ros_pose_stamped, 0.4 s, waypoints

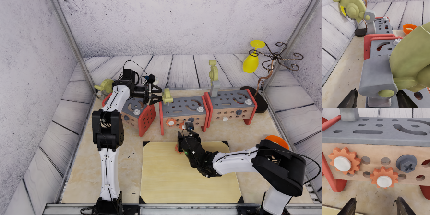R 334 2 110, 93 18 -32, 17 -98 -4, 51. L 501 117 211, 11 -96 -27, -99 -10 -5, 50. Camera -125 94 848, 65 2 -76, 1 -100 -2
right_pose: {position: {x: 0.3343, y: 0.0024, z: 0.1103}, orientation: {x: -0.812, y: -0.058, z: -0.577, w: 0.068}}
right_gripper: {position: 0.0513}
left_pose: {position: {x: 0.5008, y: 0.1166, z: 0.2114}, orientation: {x: 0.581, y: -0.547, z: 0.459, w: 0.391}}
left_gripper: {position: 0.0500}

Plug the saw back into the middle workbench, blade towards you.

right_pose: {position: {x: 0.3584, y: -0.0059, z: 0.0935}, orientation: {x: -0.817, y: -0.040, z: -0.575, w: 0.030}}
right_gripper: {position: 0.0516}
left_pose: {position: {x: 0.4305, y: 0.1484, z: 0.2271}, orientation: {x: 0.707, y: -0.499, z: 0.399, w: 0.302}}
left_gripper: {position: 0.0499}
